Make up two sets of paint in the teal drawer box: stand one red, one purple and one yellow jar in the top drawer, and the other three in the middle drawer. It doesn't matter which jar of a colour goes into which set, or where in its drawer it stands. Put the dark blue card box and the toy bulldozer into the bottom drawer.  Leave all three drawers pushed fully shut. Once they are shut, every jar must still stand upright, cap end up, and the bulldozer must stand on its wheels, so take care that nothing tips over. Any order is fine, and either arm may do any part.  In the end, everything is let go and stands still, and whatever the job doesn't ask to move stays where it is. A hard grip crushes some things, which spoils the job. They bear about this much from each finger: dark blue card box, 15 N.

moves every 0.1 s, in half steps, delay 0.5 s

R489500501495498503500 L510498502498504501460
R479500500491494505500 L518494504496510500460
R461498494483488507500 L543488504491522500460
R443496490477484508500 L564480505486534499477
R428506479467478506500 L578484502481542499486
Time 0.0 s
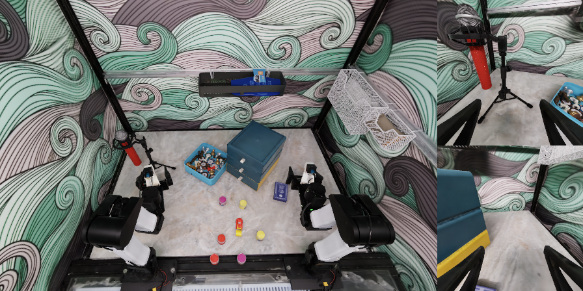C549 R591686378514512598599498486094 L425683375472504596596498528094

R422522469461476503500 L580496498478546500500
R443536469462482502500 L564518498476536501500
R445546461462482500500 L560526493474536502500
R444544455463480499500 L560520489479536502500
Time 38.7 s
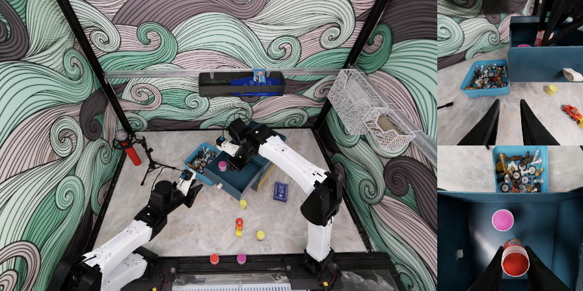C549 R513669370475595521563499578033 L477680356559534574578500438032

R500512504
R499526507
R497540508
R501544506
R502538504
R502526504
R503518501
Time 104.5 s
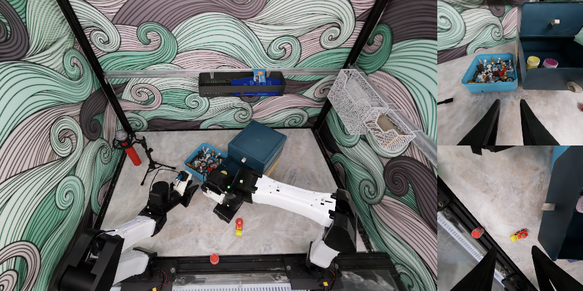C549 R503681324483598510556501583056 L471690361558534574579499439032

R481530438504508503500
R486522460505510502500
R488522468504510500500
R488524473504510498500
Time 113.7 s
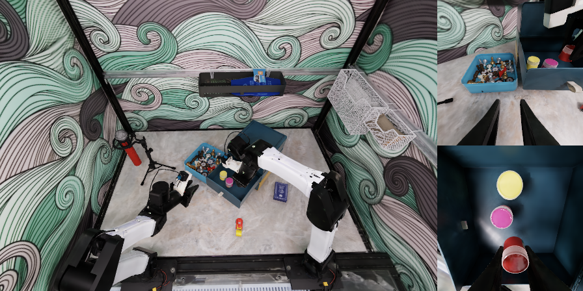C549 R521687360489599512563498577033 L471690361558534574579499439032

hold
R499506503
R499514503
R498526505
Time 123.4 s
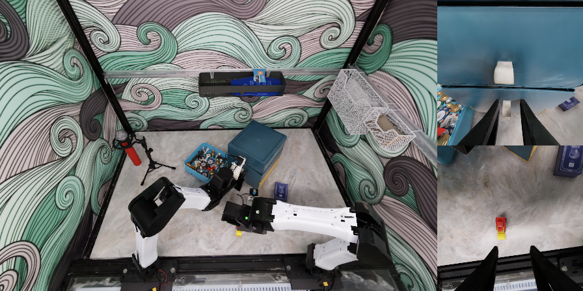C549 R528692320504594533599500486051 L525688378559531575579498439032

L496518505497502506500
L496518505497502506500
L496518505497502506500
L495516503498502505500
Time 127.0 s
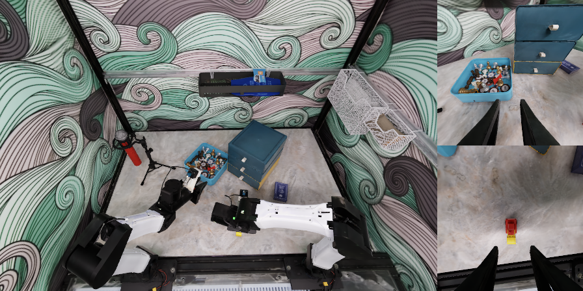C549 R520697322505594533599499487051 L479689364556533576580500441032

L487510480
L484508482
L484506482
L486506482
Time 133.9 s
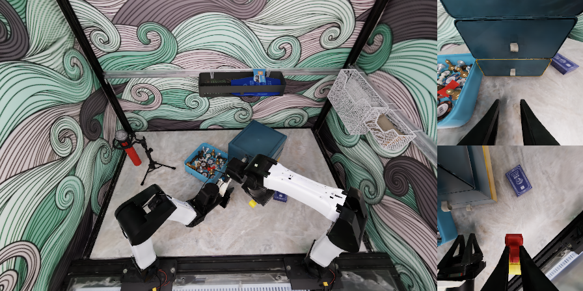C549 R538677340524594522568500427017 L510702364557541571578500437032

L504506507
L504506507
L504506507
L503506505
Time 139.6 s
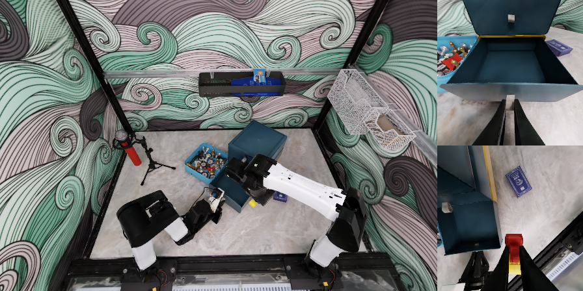C549 R538677340525594523568500427017 L501709350556541572579500438013

L493502490
L493502490
L494502492
L495502496
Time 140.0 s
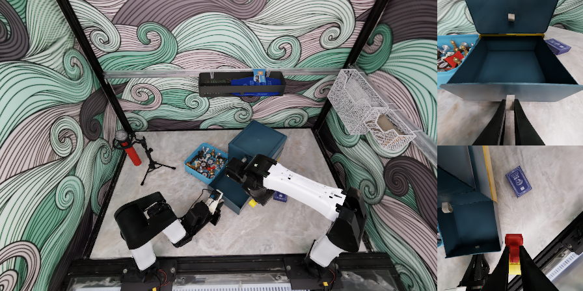C549 R538677340525594523568500427017 L500709349556541572579500438013

L498502496
hold
hold
hold
hold
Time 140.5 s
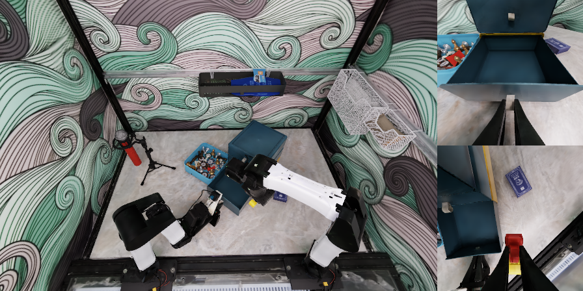C549 R538677340525594523568500427017 L499709347556541572579500438013

L500502500500500500520
L498502501498500501520
L498502501500500500517
L503494505
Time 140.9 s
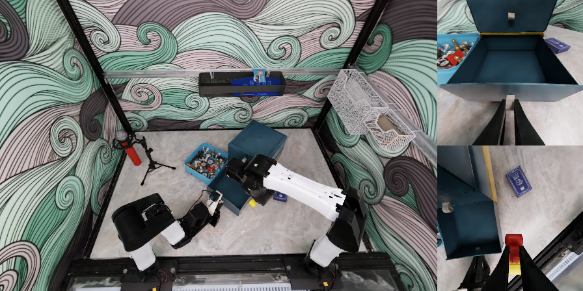C549 R538677340525594523568500427017 L499709347556542572579500439013

L495490496
L486488487
L480478483
L482458487504500495500
R490506507 L482434509503498496500
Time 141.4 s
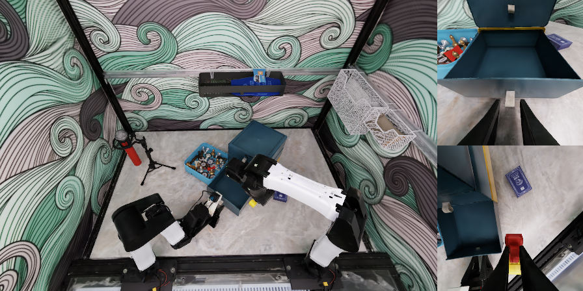C549 R538677340525594523568500427017 L499711346555544571579500438032

R481512515 L477430526
R482512514 L478462523497498506500
R463524529504500498490 L467482531496500509500
R445530542505500497490 L452498534497504511500
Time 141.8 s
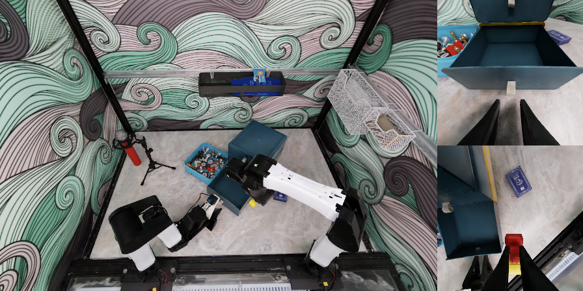C549 R538677340525594523568500427017 L496710344555545570578500438032

R438532549508500498490 L445488541501504506500
R439534552508500498490 L447470541507508501500
R446530551509500500490 L452468537508512498500
R447526553510500502490 L447466537510512497500
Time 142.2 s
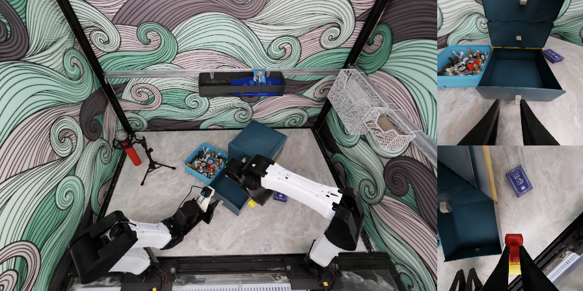C549 R537679341526594522568499427017 L493698347556539573580498440032

R460520544508500503490 L467470527508514498500
R466528538 L475470522511516499500
R470532534502500504490 L480468522511514499500
R468536533 L476464526512510498500
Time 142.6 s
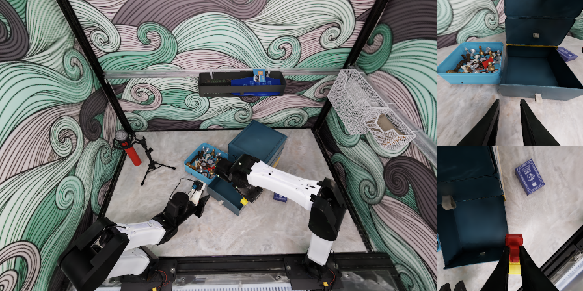C549 R530685347528593522569497427017 L482697353552542574582498443032

R470534529500500504490 L480462526512510498500
R474528527499500507490 L485464524512510498500
R476522524499500507490 L488466520512510498500
R481514519499498507490 L495472516512508501500
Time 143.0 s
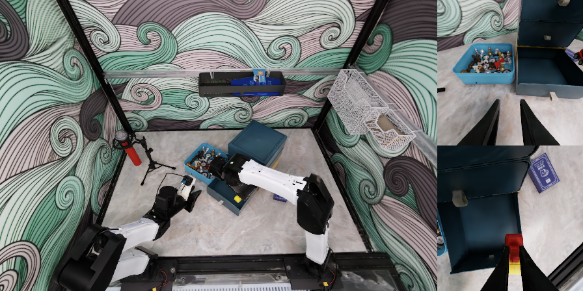C549 R525690351527593524569499427017 L473696358554541574582497442032

R483516516 L497474515512506501500
R484518513 L495474516512506501500
R488524511 L488472520511504499500
R489530508 L487472523511504499500
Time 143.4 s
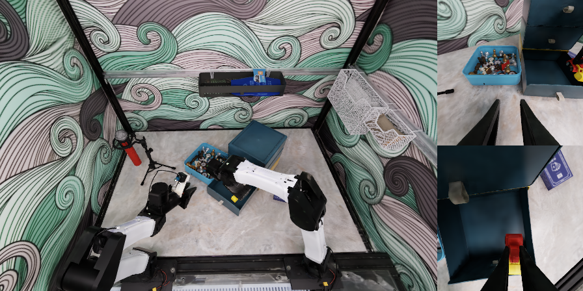C549 R522695354527593524568499427017 L468694360555539574581497441032

R492530506 L491472521509504500500
R496528505495500498490 L498478517510504502500
R499524503493500499490 L500480513508504503500
R498520501495500498490 L502482512508504503500
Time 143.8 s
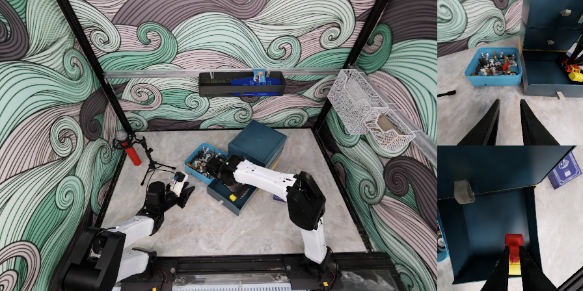C549 R521696356524594525569501428017 L467693361557537574580497440032

R498516501 L500482513507504501500
R498516501 L500482513507502501500
R498516501 L499484512507502501500
R498514501 L501490506
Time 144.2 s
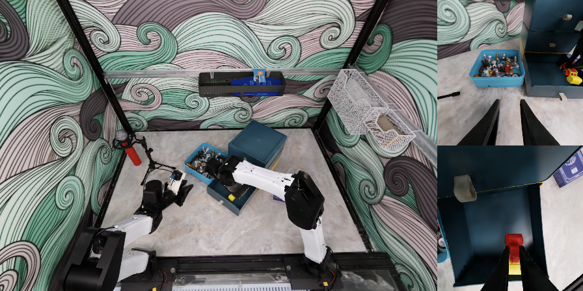C549 R520697357524594525569502428017 L465692362557536574580497440032

R498508501 L500496504
L500496504
L499494503
L499492503
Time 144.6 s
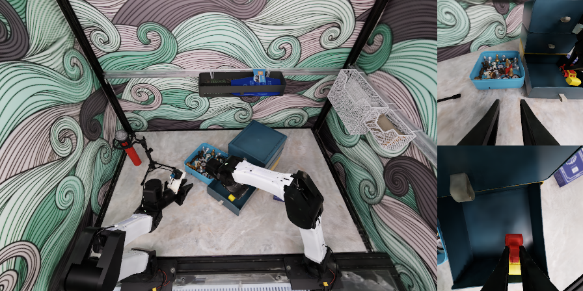C549 R520698357524594525569501427017 L465691363558535574579498439032

L499494503
L499496503
L500496500
hold
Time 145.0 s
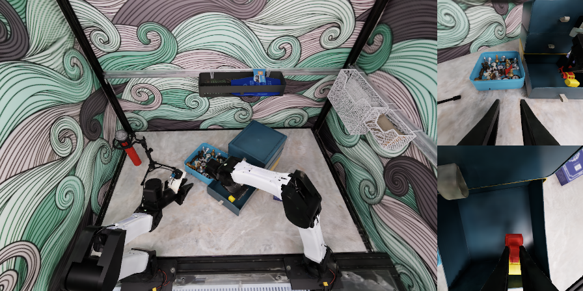C549 R520700356525594523569500428017 L465691363558535574579499438032

hold
hold
R502508499
R504518498
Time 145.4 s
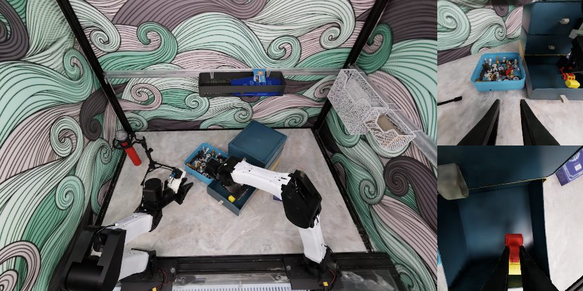C549 R520700356525594523569500428017 L465690364558534574579500438032

R511538494
R518556491
R514554493
R504540498
R496522502
R498514501
R504510498
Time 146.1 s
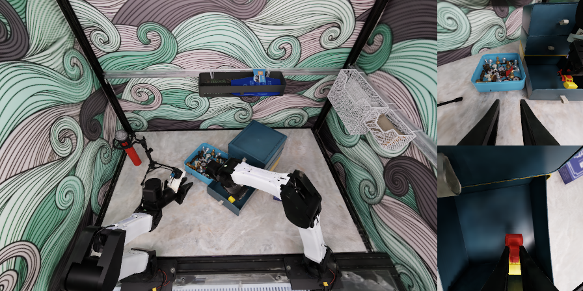C549 R520703356525594523569500428017 L465689364558533574579500439032

R506510495
R508510494
R508510494
R506506495
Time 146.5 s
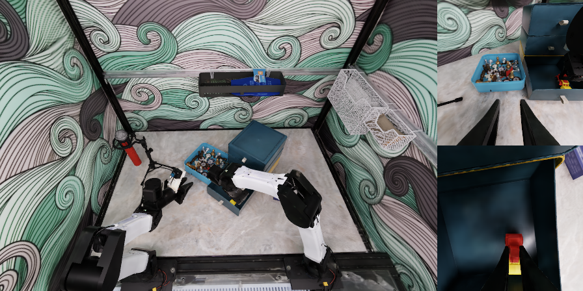C549 R521708356524594524569501427017 L465689364558533574579500439032

R503504496
R503502496500500500518
R502502499500500500518
R500500500500500500515
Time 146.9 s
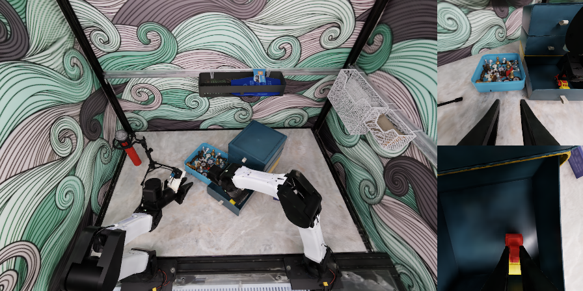C549 R521709356524594524569501427017 L465689364558533574579500439032

hold
R498496501
R498496501
R498484501
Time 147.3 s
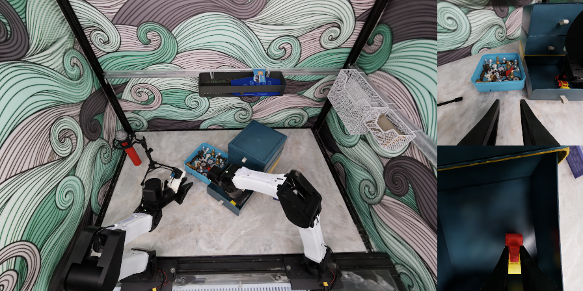C549 R522710355524594523569500427026 L465690364558533574579500439032

R498472501
R499438498
R498408496503496501500
R501396484507488496500
R508396469513480491500
R532418458516474487500
R551438455518470486500
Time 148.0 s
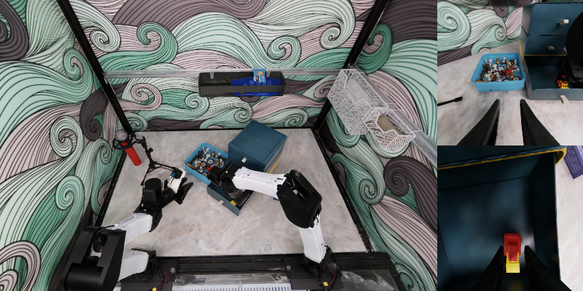C549 R522709355525594523569499427033 L465690364558534574579500439032

R580466463516472487540
R587482477515474490540
R583488490516476496529
R580494510515476499509
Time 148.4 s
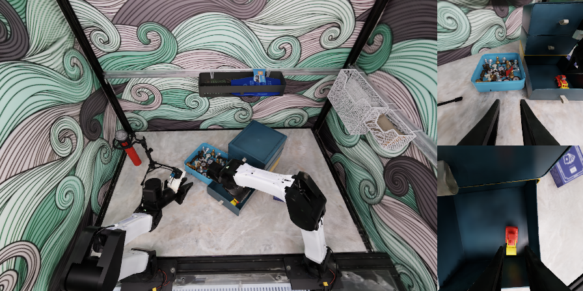C549 R521698353525593526572500431033 L465690364558534574579500439032

R577496523516474501505
R577500530516472501500
R545494526514478501500
R541496535514476501500
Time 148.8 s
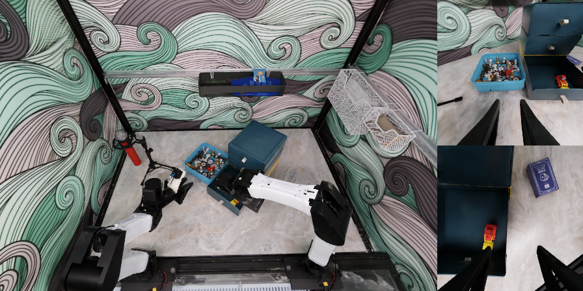C549 R533695344527591532581496442074 L465690364558534574579500439032

R544500545514474501500
R558506546512474501500
R553502545512474501500
R528498544512472505500
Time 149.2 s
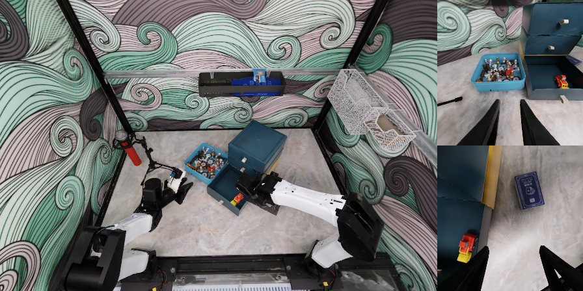C549 R548697344525590536587496450080 L465690364558534574579500439032

R516498539510474506500
R511496533510478506500
R506494529510482506500
R501492524510484506500
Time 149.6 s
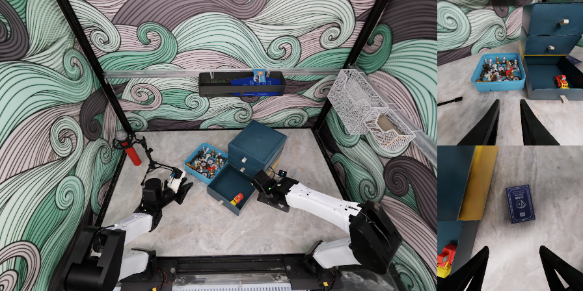C549 R559700348523589540590496457080 L465690364558534574579500439032

R497490520508488507500
R497490520508490507500
R500492518508492507500
R503492519510492506500
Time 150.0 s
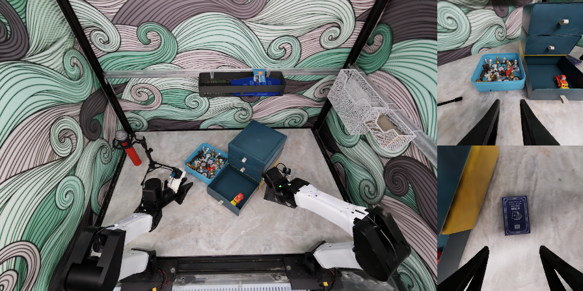C549 R565701352520588542594496465080 L465690364558534574579500439032

R505492518510492506500
R499488516510494506500
R495486516510496506500
R490486515510496506500
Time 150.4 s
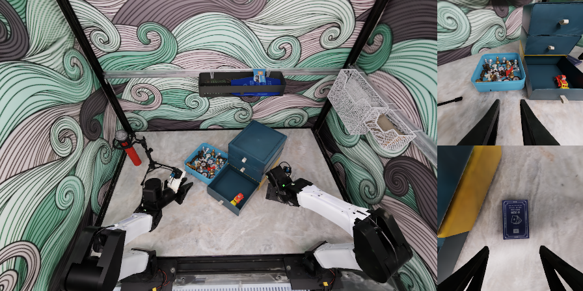C549 R567702354518589543595496470080 L465690364558534574579500439032

R490486512508498507500
R490488512508498507500
R490486512508500507500
R492488511508500507500
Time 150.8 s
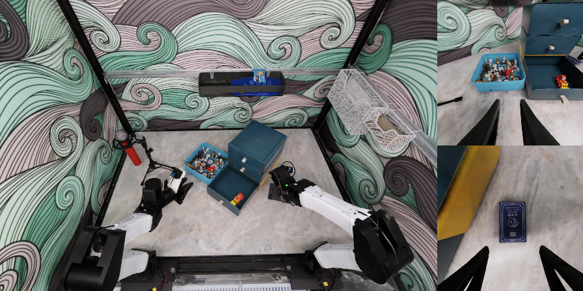C549 R569703355517589543596495472080 L465690364558534574579500439032

R495490507507500505500
R498496505
hold
hold
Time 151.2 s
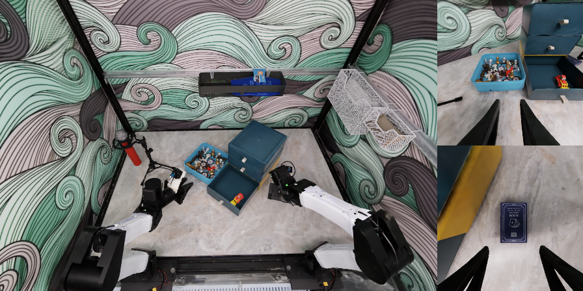C549 R568703355516588544596496473080 L465690364558534574579500439032

hold
hold
R505512506495500498500
R511520512491500500500
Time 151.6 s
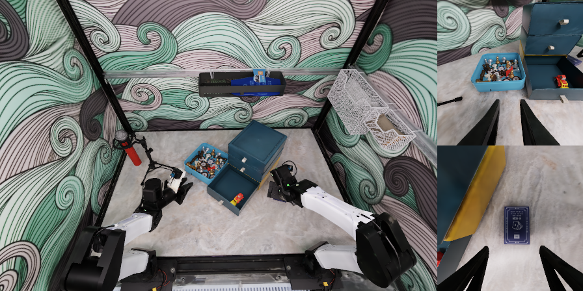C549 R567701356513587548596500473080 L465690364558534574579500439032

R518536525488502502500
R518540534486502503500
R509530534488500504500
R498522535496496505500
R492514536503496505500
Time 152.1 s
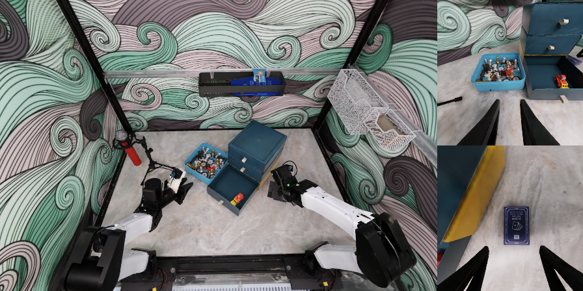C549 R568702357513587547596500473080 L465690364558534574579500439032

R493514533505496504500
R495516530
R497516524
R496512518
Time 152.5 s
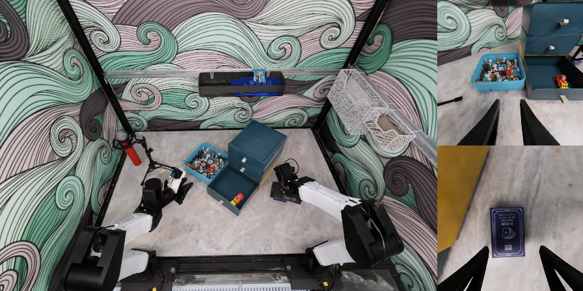C549 R572709359515591538595497470080 L465690364558534574579500439032

R498514513
R498516510
R500520509
R501522506
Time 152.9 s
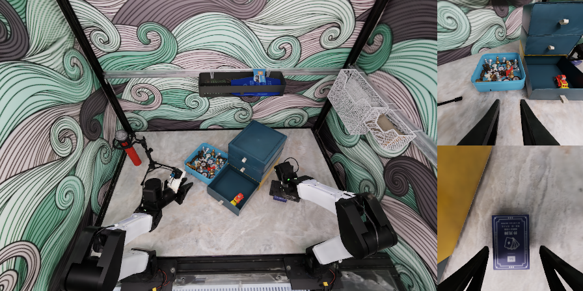C549 R572712362513591539596499471080 L465690364558534574579500439032

R500518504
R498512501
R500510500
R499508498
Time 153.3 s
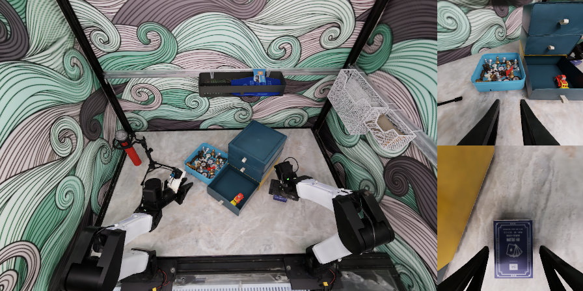C549 R572713364512591540596500471080 L465690364558534574579500439032

R499510498
R501508497
R499506498
hold
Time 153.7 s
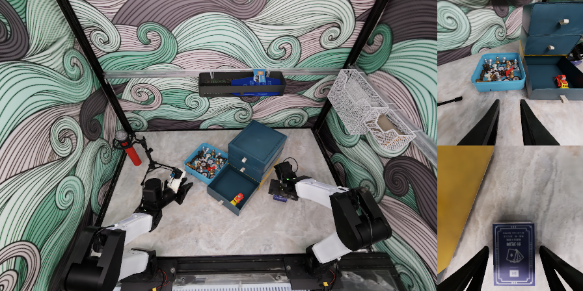C549 R572715365512591541596500471080 L465690364558534574579500439032

R500500500499500498495
R500500500499500498495
R500500500500500500495
R500498500500500500495
